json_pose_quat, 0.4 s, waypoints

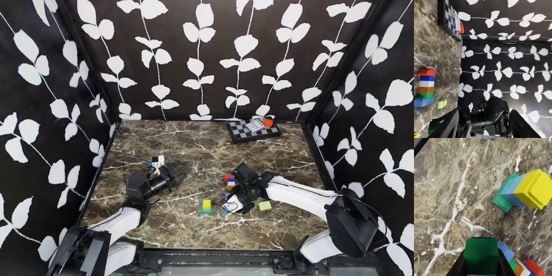R 191 -57 79, 0 40 -92, 79 56 24, 31. L 280 132 215, 58 -82 -2, 2 0 100, 60. Camera -125 52 898, 64 -1 -77, 0 -100 1
{"right": {"position": [0.191, -0.057, 0.079], "rotation": [0.093, -0.432, -0.878, -0.183], "gripper": 0.031}, "left": {"position": [0.280, 0.132, 0.215], "rotation": [0.670, 0.678, 0.222, 0.208], "gripper": 0.060}}

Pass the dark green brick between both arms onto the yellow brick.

{"right": {"position": [0.235, -0.003, 0.163], "rotation": [0.314, -0.513, -0.689, -0.403], "gripper": 0.000}}
